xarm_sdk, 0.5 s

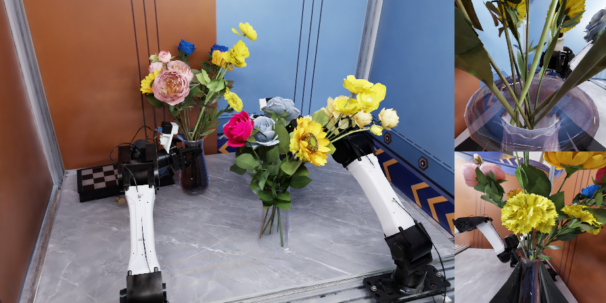R 513 -14 243, 16 94 31, 97 -20 12, 27. L 546 120 160, 22 -97 14, -97 -22 2, 69. Camera -512 271 721, 85 -21 -48, -24 -97 0
right.set_servo_cartesian([513.1, -14.2, 243.0, 20.8, -70.4, -121.4])
right.set_gripper_position(243)
left.set_servo_cartesian([545.8, 119.7, 160.5, 6.6, -82.0, 96.3])
left.set_gripper_position(620)

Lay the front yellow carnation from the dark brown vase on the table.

right.set_servo_cartesian([510.5, -13.0, 254.6, 22.0, -68.9, -123.3])
right.set_gripper_position(236)
left.set_servo_cartesian([545.9, 119.9, 152.6, 7.7, -82.5, 95.3])
left.set_gripper_position(494)
